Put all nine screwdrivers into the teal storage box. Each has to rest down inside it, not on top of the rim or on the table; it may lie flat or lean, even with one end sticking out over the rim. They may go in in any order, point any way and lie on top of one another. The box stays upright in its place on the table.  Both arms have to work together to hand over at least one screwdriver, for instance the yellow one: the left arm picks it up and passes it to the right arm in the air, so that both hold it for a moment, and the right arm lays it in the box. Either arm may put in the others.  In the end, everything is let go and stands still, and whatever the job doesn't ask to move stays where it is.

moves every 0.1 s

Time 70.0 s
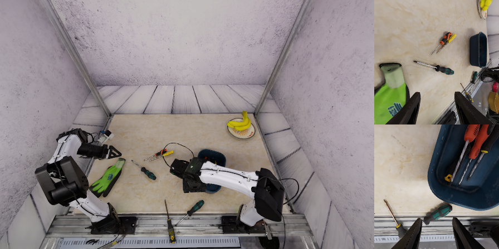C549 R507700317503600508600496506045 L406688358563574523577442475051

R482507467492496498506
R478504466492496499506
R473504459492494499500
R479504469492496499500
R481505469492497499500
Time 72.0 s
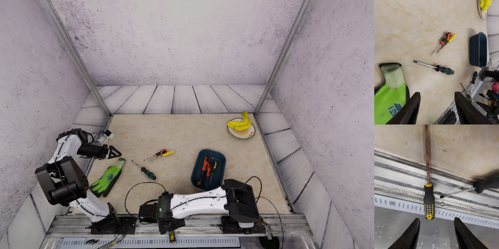C549 R483708281502600495595499532051 L406688358563574523577442475051

R491509485496500499500
R491508486496500499500
R493507488497501499500
R494505491497501498500
R495504492497501498500
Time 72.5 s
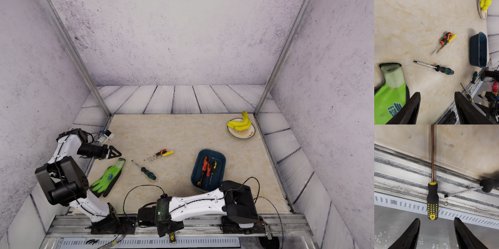C549 R482709279502600494595500532051 L406688358563574523577442475051

R496504493497501498500
R497505493497501498500
R499504494497501498500
R500502495
R500500497
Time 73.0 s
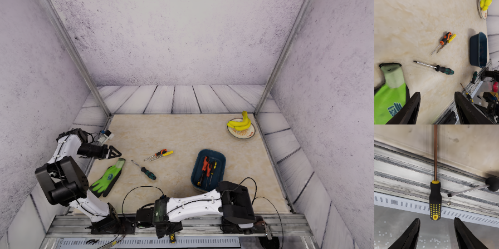C549 R481710278503600492595500531051 L406688358563574523577442475051

hold
hold
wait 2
R501506495
R502512490
R504520490
